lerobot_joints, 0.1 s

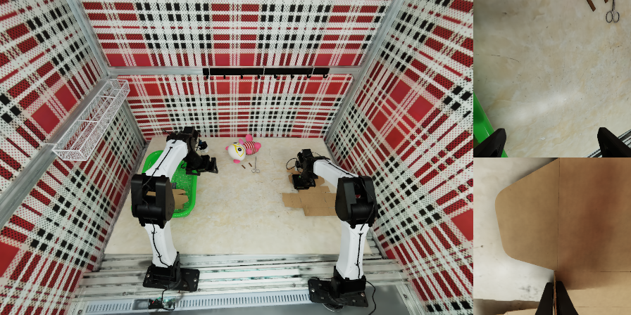R joints 11 124 92 -50 0 4, 437 -223 16, 13 2 -99, 10 -99 -1, 2. L joints -2 109 97 -68 23 -2, 399 227 149, 15 -38 -91, -7 -92 37, 87. Camera -119 70 855, 66 3 -75, 7 -100 2
{"right_j1.pos": 10.8, "right_j2.pos": 124.4, "right_j3.pos": 92.5, "right_j4.pos": -50.1, "right_j5.pos": -0.1, "right_j6.pos": 4.1, "right_grip.pos": 2, "left_j1.pos": -2.0, "left_j2.pos": 109.1, "left_j3.pos": 97.4, "left_j4.pos": -67.8, "left_j5.pos": 22.6, "left_j6.pos": -1.7, "left_grip.pos": 99}

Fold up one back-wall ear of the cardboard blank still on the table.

{"right_j1.pos": 11.6, "right_j2.pos": 122.8, "right_j3.pos": 91.6, "right_j4.pos": -49.7, "right_j5.pos": -2.3, "right_j6.pos": 3.0, "right_grip.pos": 0, "left_j1.pos": -2.0, "left_j2.pos": 109.1, "left_j3.pos": 97.4, "left_j4.pos": -67.8, "left_j5.pos": 22.6, "left_j6.pos": -1.7, "left_grip.pos": 100}
